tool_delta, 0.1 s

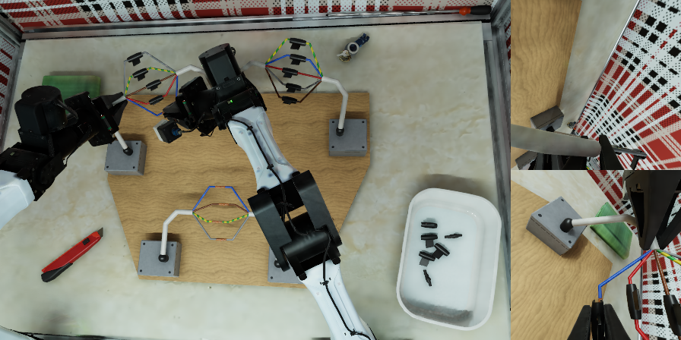R -294 834 360, -89 46 8, -28 -67 69, 10. L -388 790 373, 36 59 72, -30 -66 69, 10. Camera 942, -14 95 26, 99 14 0

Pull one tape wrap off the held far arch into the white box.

R508504488500501498490 L500500500500500500490
